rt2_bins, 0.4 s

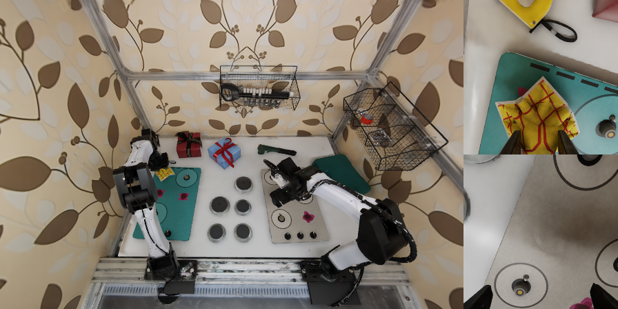R 269 -161 104, 18 9 -98, 46 -89 0, 93. L 437 421 95, 18 3 -98, 27 -96 2, 34. Camera -117 54 888, 63 1 -78, 1 -100 -1

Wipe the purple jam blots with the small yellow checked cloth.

0 128 128 128 128 128 128 0 128 128 128 129 127 128 255
